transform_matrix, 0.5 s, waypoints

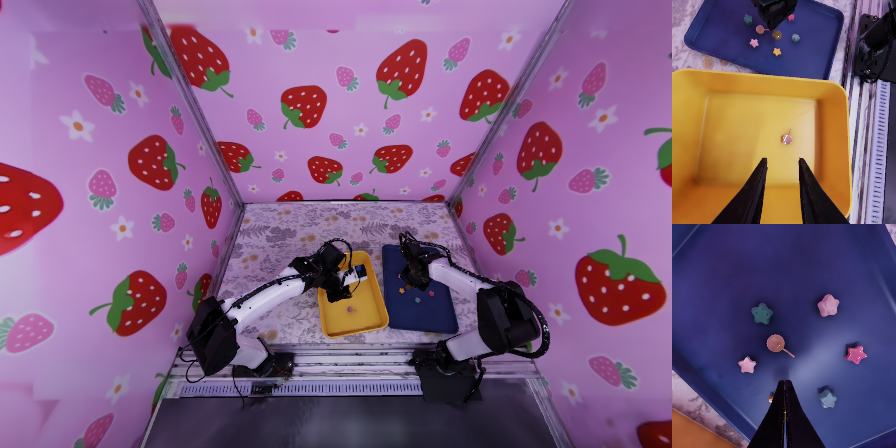R 277 -252 45, 21 -13 -97, -67 -74 -4, 2. L 197 18 149, 5 -56 -83, -98 -20 8, 32. Camera -105 60 889, 63 0 -78, -1 -100 0
right matrix: 0.709 -0.672 0.211 0.277 -0.660 -0.739 -0.134 -0.252 0.246 -0.044 -0.968 0.045; gripper: 0.002
left matrix: 0.213 -0.976 0.047 0.197 -0.805 -0.202 -0.558 0.018 0.554 0.081 -0.828 0.149; gripper: 0.032

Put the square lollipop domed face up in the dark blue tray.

right matrix: 0.659 -0.728 0.191 0.271 -0.693 -0.686 -0.223 -0.267 0.293 0.014 -0.956 0.024; gripper: 0.000
left matrix: -0.126 -0.991 -0.046 0.182 -0.965 0.133 -0.226 0.019 0.230 0.016 -0.973 0.070
